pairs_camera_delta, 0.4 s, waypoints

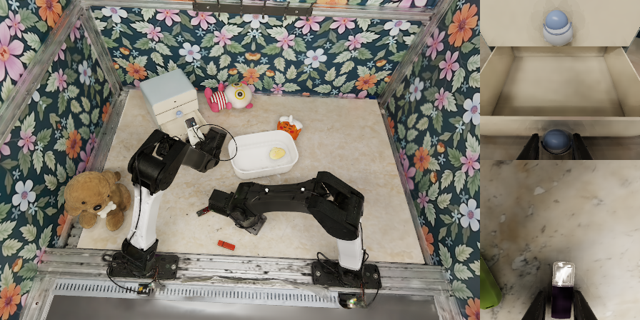R 35 205 971, 13 36 92, 81 49 -31, 23. L -185 -80 1125, -48 -42 77, 86 -41 31, 29. Camera 944, 2 -54 -84

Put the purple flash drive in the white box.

R: position x=+1 y=-8 z=-8 rotation rx=+0.1 ry=-0.8 rz=-1.1 grip=-17 | L: position x=+6 y=+6 z=-6 rotation rx=-0.1 ry=+0.5 rz=+0.2 grip=+17
